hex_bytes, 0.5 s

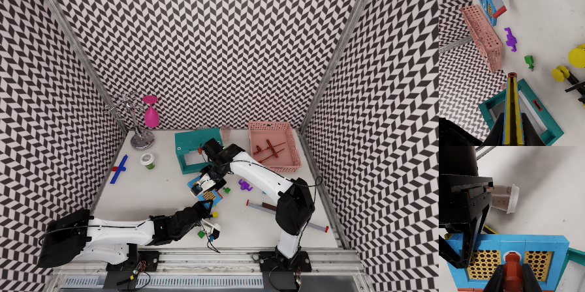R -73 702 355, -51 85 -13, -67 -30 68, 20. L -51 752 310, 56 42 71, -51 85 -11, 14. Camera 878, -1 77 64, 100 1 0

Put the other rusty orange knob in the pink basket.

81A7EA70C80F807806E678017FB7FF8058007FDFFF
